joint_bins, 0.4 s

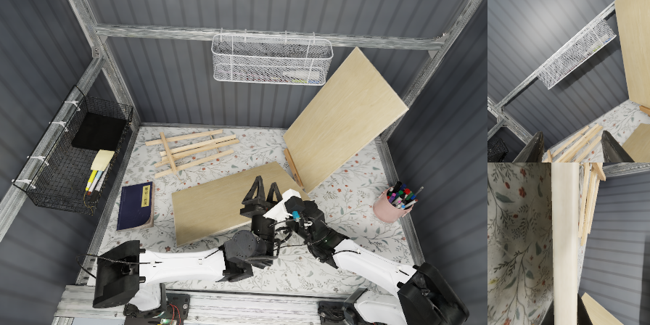R joints 39 75 32 19 0 -84, 298 -52 142, 68 59 -43, 41 19 89, 9. L joints -75 87 57 56 -70 64, 250 -12 362, 99 -6 14, 4 -78 -63, 46. Camera -91 33 953, 57 2 -82, 5 -100 1

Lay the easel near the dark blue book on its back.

128 147 115 155 126 128 0 128 129 128 130 128 129 130
